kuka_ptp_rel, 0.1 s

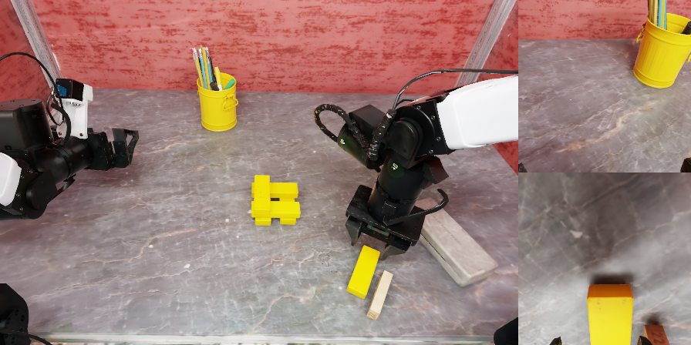R joints 34 86 47 -50 -1 64, 193 -176 45, 1 2 -100, -49 -87 -2, 41. L joints 5 87 19 50 17 -2, 380 285 117, 93 -22 -30, -20 -97 11, 90. Camera -123 14 495, 73 -1 -68, 0 -100 2

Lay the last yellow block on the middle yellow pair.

R: PTP_REL {A1 -0.03, A2 0.37, A3 -0.46, A4 0.77, A5 -0.01, A6 -0.02}
R: GRIP(42.3)
